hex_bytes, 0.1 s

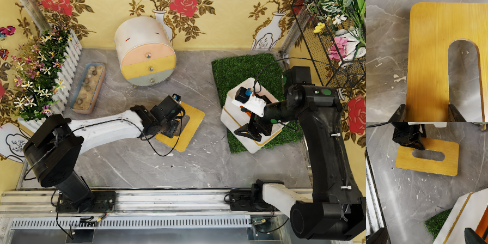R 193 594 313, -59 78 21, 36 2 93, 86. L -41 763 382, 20 88 43, 88 3 -47, 44. Camera 846, 2 89 46, 100 -2 0

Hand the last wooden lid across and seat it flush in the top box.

8087AF87286B82477825B81185C7B677D80F8C2AD1
